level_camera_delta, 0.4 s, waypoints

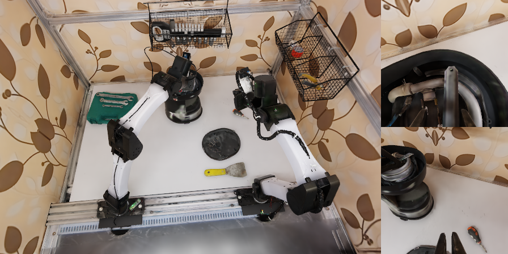R 171 652 554, -37 49 79, 91 0 42, 6. L -34 698 669, 19 67 72, 96 1 -27, 32. Camera 956, -2 86 52, 100 2 0

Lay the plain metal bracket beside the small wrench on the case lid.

R500500500500500500499 L502498494498504499500
